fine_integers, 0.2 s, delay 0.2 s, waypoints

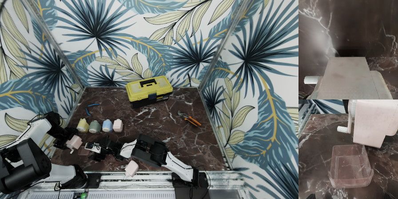R 155 289 26, 4 92 -39, 100 -4 0, 76. L 199 408 73, -4 -9 -100, 96 -30 -1, 77. Camera -42 -63 801, 62 -2 -78, -1 -100 1
15470,28917,2552,-15336,-14735,-10192,7584,19872,40780,7260,24854,18341,-1307,7744

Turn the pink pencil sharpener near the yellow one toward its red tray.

15467,28914,2550,-15367,-14705,-10207,7664,19100,41776,9530,27651,14006,-1202,3674
